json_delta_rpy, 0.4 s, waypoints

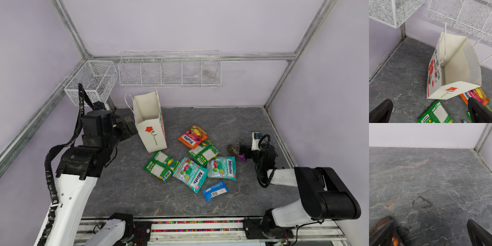R 387 -319 68, 91 -5 -42, -3 -100 4, 97. L 314 306 341, 84 13 -52, 28 -93 22, 98. Camera -47 58 792, 64 -1 -77, -2 -100 0

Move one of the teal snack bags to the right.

{"right": {"position": {"x": -14.9, "y": 5.5, "z": 1.4}, "rotation": {"roll": 5.0, "pitch": 4.8, "yaw": 2.8}, "grip": 0.94}, "left": {"position": {"x": -10.1, "y": -24.4, "z": -19.0}, "rotation": {"roll": 1.7, "pitch": 2.1, "yaw": -5.6}}}
